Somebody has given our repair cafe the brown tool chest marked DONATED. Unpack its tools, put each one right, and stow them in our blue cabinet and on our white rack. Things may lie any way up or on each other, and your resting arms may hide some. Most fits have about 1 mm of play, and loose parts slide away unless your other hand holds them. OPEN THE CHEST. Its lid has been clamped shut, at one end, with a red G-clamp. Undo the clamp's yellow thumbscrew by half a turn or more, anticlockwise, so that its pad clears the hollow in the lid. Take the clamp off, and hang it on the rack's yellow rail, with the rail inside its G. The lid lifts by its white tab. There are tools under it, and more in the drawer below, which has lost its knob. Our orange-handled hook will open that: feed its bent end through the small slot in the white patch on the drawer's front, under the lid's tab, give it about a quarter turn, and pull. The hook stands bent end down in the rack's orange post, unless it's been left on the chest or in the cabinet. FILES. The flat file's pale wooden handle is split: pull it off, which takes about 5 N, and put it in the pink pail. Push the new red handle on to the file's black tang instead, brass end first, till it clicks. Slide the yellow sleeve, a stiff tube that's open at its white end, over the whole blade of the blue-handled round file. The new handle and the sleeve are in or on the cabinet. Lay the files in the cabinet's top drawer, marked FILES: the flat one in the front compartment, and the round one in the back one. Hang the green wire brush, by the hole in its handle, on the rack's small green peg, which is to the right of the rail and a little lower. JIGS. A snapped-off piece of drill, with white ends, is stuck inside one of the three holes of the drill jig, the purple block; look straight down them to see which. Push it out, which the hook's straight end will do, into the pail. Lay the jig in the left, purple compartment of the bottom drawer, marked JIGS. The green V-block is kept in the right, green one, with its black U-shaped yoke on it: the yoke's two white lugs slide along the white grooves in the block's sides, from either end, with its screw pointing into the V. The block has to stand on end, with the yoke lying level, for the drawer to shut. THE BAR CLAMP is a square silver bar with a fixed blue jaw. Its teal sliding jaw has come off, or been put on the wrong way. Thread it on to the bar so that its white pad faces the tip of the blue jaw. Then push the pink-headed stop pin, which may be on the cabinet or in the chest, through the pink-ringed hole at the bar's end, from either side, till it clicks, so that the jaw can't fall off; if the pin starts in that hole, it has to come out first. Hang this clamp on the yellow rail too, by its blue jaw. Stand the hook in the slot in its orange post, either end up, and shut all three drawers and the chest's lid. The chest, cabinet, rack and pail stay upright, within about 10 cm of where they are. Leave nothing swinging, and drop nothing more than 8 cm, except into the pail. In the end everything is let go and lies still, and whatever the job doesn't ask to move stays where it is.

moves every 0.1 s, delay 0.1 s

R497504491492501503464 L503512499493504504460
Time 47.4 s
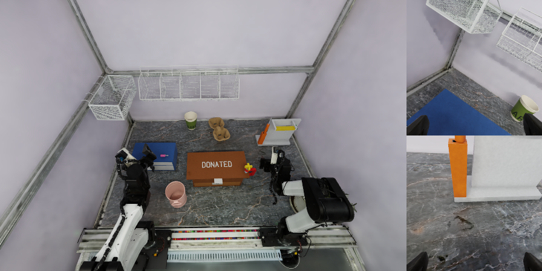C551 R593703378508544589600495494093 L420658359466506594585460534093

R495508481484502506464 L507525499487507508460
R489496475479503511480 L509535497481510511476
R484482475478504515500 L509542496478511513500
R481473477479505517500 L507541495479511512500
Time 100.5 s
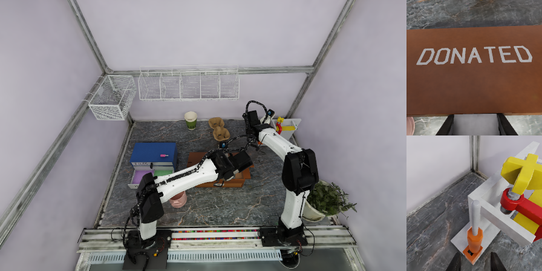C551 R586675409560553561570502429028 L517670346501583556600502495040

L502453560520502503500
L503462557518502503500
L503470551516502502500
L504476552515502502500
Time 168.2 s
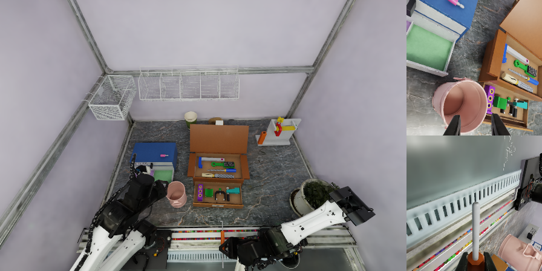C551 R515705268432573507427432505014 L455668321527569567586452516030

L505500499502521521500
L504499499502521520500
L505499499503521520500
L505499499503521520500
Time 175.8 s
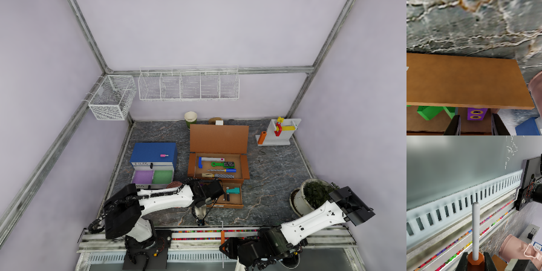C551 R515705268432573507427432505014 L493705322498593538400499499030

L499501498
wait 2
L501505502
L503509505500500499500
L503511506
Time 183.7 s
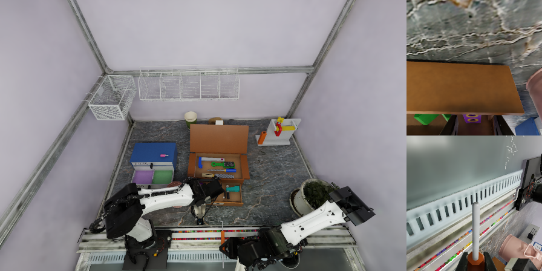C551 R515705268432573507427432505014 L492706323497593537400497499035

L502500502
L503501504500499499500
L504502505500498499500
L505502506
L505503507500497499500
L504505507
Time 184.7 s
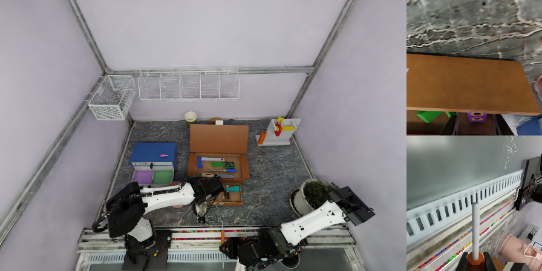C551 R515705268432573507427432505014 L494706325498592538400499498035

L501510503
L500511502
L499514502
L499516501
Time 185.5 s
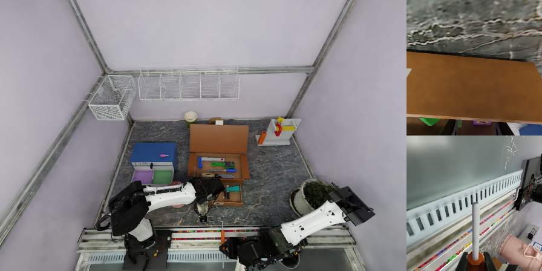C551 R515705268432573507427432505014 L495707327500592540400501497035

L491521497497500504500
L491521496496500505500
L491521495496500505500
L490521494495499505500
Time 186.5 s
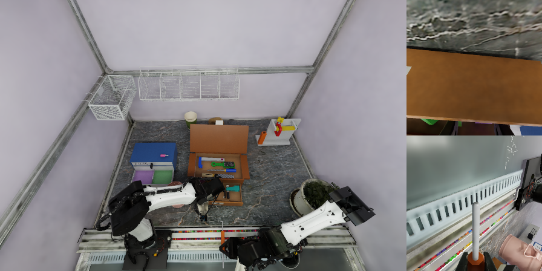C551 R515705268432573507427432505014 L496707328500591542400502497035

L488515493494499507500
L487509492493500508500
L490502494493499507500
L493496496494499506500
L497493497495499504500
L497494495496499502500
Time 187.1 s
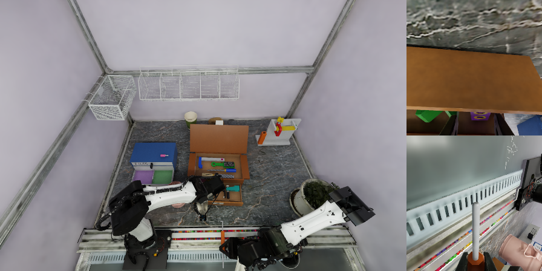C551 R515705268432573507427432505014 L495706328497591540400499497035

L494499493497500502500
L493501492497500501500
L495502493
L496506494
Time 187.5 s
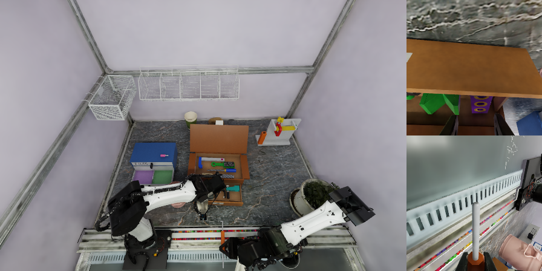C551 R515705268432573507427432505014 L495703328497591540400499497035

L495511494497500501500
L494513494496500502500
L495511494496500501500
L497508495497500501500
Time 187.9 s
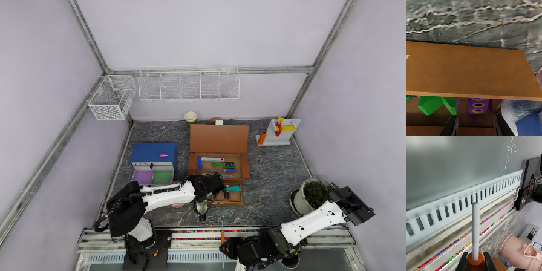C551 R515705268432573507427432505014 L494704327497592540400498497035

L498508495497500501500
L497508495497500501500
L498508495497500501500
L497508495497500501500
L498507496
L499505497
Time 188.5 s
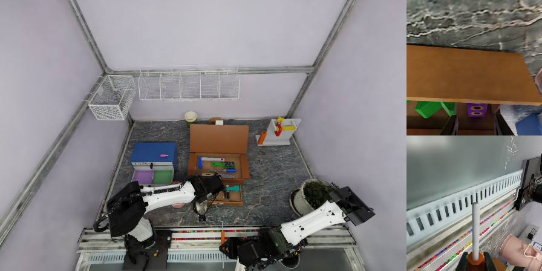C551 R515705268432573507427432505014 L493705327497592539400498497035

L500503498
L500503499
L499502500
L499501500
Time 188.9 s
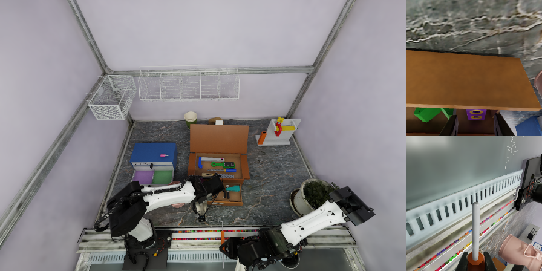C551 R515705268432573507427432505014 L493706326497592538400498497035

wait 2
L500502501
L501504501500499499500
L500506500
L499506500500500500500
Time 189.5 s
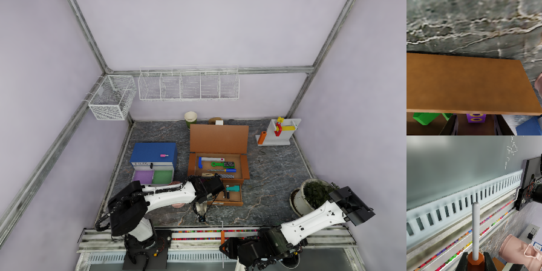C551 R515705268432573507427432505014 L493707326496592538400497497035

L500504501
L501501501
hold
hold
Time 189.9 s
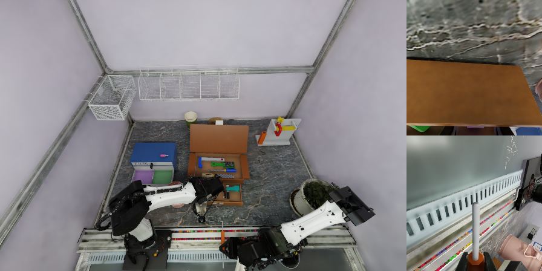C551 R515705268432573507427432505014 L493708326496593538400497497035

hold
L501501501
L501503502
L500504501
L499505500
L499504500
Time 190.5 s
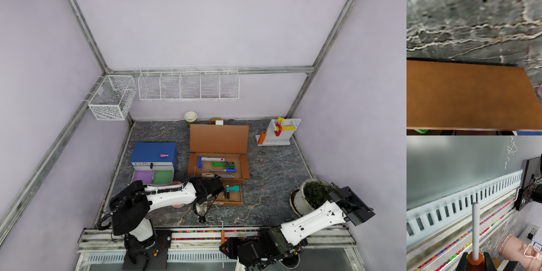C551 R515705268432573507427432505014 L493709326497592538400497497035

L499502500
hold
hold
hold
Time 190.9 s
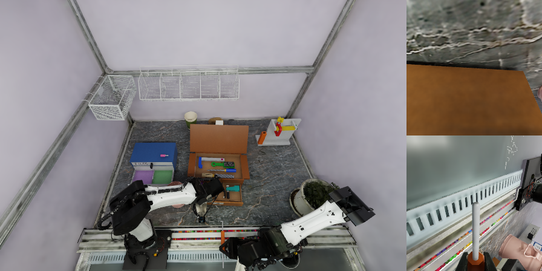C551 R515705268432573507427432505014 L493709326497592538400497497035

L501503502
L503505502501500499500
L503506502
L501507502
L500507501500500500500
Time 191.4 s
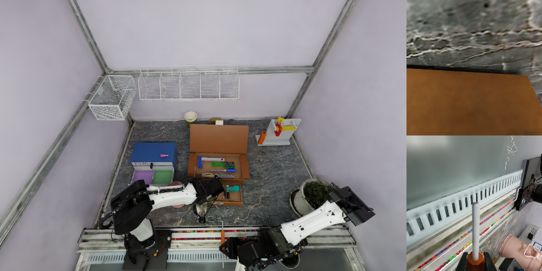C551 R515705268432573507427432505014 L494711326497592538400498497035

L500506501
L500504501
L500503500
L500502500
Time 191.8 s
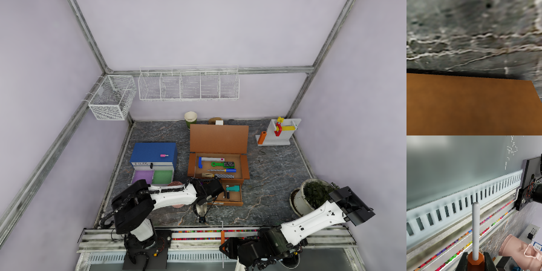C551 R515705268432573507427432505014 L494712327497592539400498497035

L499502499
L499502499
L499502499
L499502499
L499502499
L499502499
L499502499
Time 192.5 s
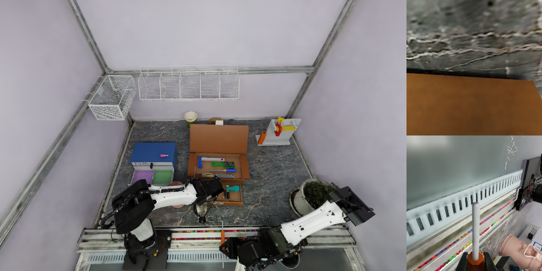C551 R515705268432573507427432505014 L494712327497592539400498497035

L499501498
L499501498
L499501498
L499501498
L499501498
L499501498
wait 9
L499501499499500501465
L499501499499500501465
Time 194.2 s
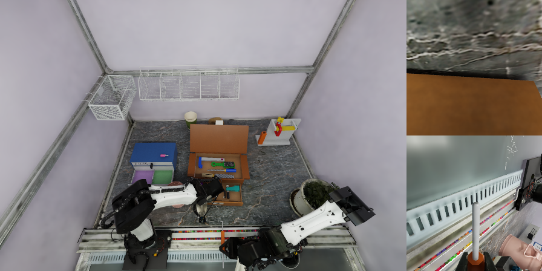C551 R515705268432573507427432505014 L493712327497592539400498497029

L501500500499499500478
L501500500499499500478
L501500499499499500478
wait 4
L498497497
L496494494498499502490
R501501500500500499490 L495490492498499502490
R502503499499501498490 L493486490498499503490
R501499502495505497490 L490479488497498504490
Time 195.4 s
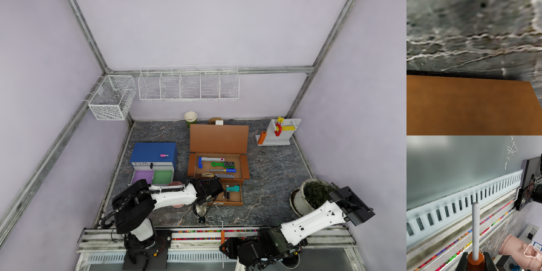C551 R515705268432573507427432505014 L493712327496592538400497496024

R500496506491510497490 L487471486496499506490
R497491507487512498490 L486458486497497504490
R494487506486514499490 L486448486498496502490
R493486504486513500490 L488446488499495500490
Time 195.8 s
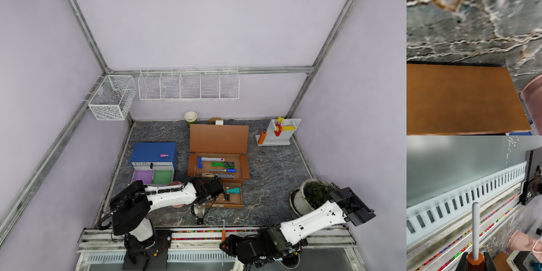C551 R516705270435575508426435515014 L490708322491594533400492495024

R493487502485513500490 L485443497501488497490
R493488504485513499490 L485443501502484493490
R494490503486512499490 L487448503503484491490
R493490503485513499490 L490450507504480488490
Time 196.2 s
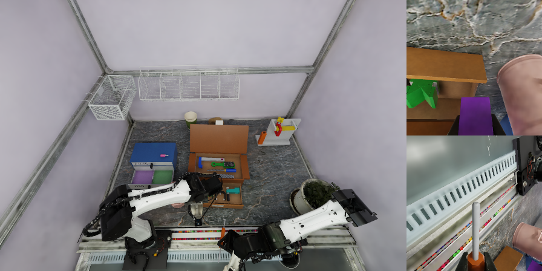C551 R514702272435576507429437531014 L486697318489596527401492489024

R493490502484514499490 L492452509504478486490
R492489503482516499490 L493454510504475484490
R491488504481517499490 L493455510504473483490
R491488504480517499490 L494458509503472483490
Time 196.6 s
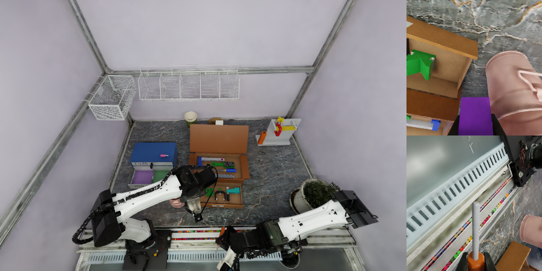C551 R512700273437578505435444551014 L482686319492597523406501467024

R491489503480517499490 L494461509503472484490
R491489502480517499490 L495464508503472484490
R492489502480517499490 L494466508503472484490
R491489503480517499490 L495467508503471484490
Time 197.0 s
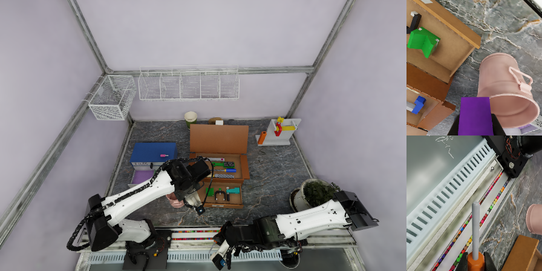C551 R509698275438579503443453568014 L479680319496598519417507445024

R491489503480517499490 L495468508503471483490
R491489502480517498490 L496469508503472483490
R491489502480517498490 L497470508503472484490
R491489502479517499490 L498470509504472484490
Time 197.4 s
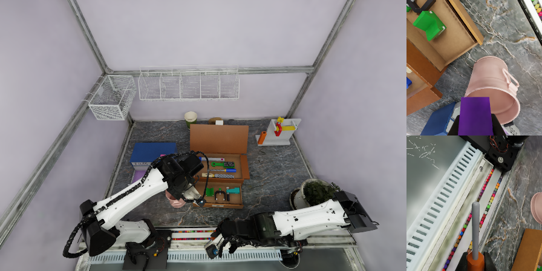C551 R506695277439580499458468585014 L475676319502599514439512422024

R491490503479517499490 L498471509504472484490
R491490502480517498490 L498472509504472484490
R490489502480516498490 L498472510504472484490
R490488501480516499490 L498472510504473485490
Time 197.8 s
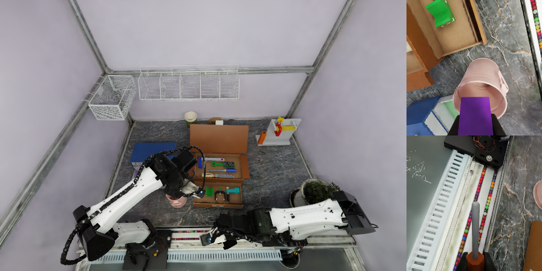C551 R504693278440580496473485595014 L472673318507599510463512408024

R491488502480517499490 L498473510504472485490
R491489502479517498490 L498473510504472485490
R490489502479517498490 L499474510504472484490
R490489503479516498490 L499474510504473484490
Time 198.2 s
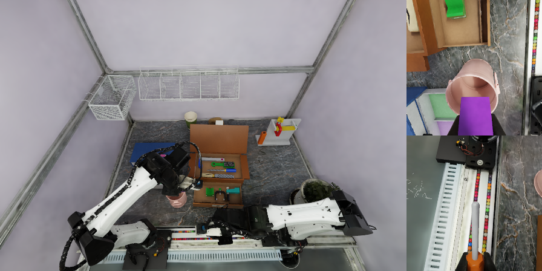C551 R501691279440580492489503599014 L470671318513599508490510401024

R490489502480516498490 L499475511504473485490
R490488502480516498490 L498476510503473485490
R490488502480516498490 L498477510503473486490
R490489503481515498490 L498478510504475487490
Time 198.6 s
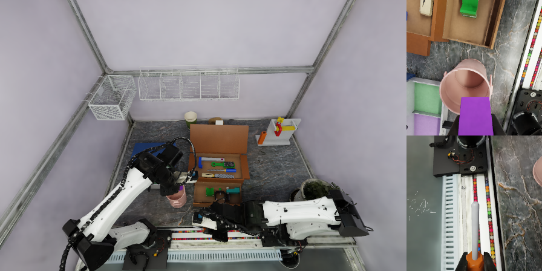C551 R498688281440579487506520598014 L468669318520598507517504402024

R491490503483513498490 L499479510505478488490
R492491501486510498490 L499480510505482489490
R493491501488509499490 L499482510506484491490
R493491502490508499490 L498484510506486492490
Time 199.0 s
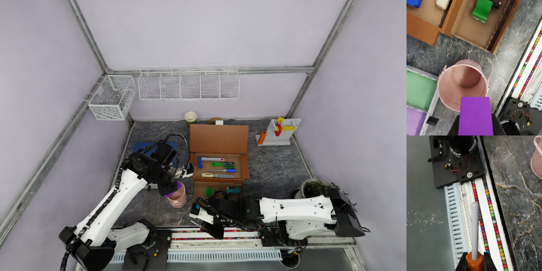C551 R496687282440578484519533592014 L466667319525596508538498407024

R492491504491507500490 L497484510507487492490
R492491503492506500490 L497485510507489493490
R494493502494504500490 L499486510508492495490
R496494500496502500490 L501486510508495496490
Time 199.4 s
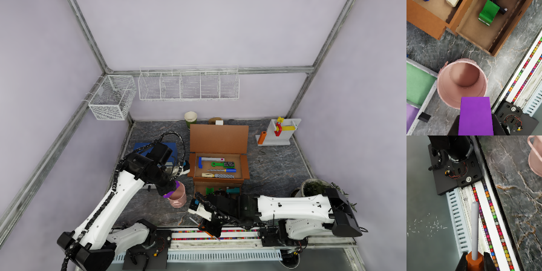C551 R494685283439578482525540588014 L465667319528596509548494412024

R498495500 L502486510509497497490
R498495500 L502486510509498497490
R498495500 L501486510509498497490
R498495500 L501487510509499497490
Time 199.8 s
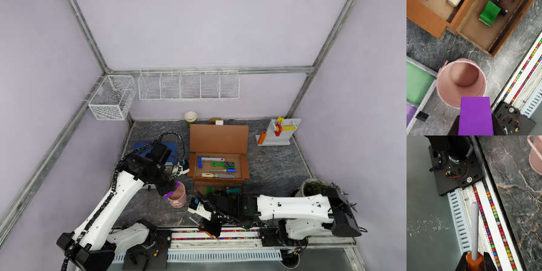C551 R494685283439577482527541587014 L465666319528595510550494414024

R498497500 L502488510508499498490
L501491509506499499490
L501494507504499499490
L499498504
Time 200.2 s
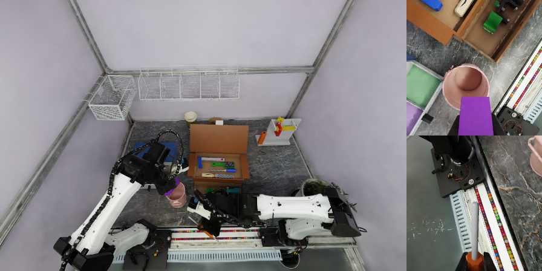C551 R493684283439577481527542586014 L465664320531594516551498414024

L499500502
hold
hold
hold
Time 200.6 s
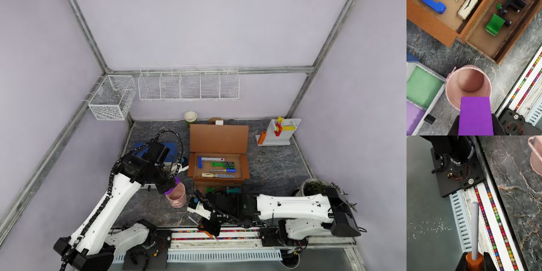C551 R493684283439577481527543586014 L465663321531594517551499414024

R498498500494505499490 L499500499498493497490
R496496500487510497490 L499499499495486493490
R493494501481515496490 L498499498493480490490
R492494502479517495490 L499500497491477488490
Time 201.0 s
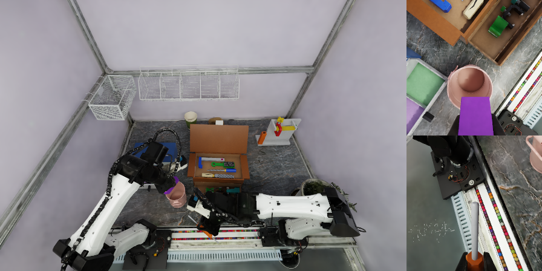C551 R492683283439577480530546584014 L464663322531593519556498417024

R492494502478517495490 L500502495490476487490
R492494502478516495490 L500504495489476486490
R492494502479515495490 L500505495488476485490
R492494501480515494490 L500505496488476485490
